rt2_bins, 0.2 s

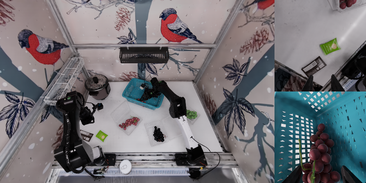R 469 7 59, -13 75 -65, 68 -41 -61, 62. L 196 353 200, 9 -14 -99, -81 -58 0, 26. Camera -126 53 880, 64 0 -77, 0 -100 0

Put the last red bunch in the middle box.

0 127 133 122 128 129 128 82 128 128 128 128 128 128 182
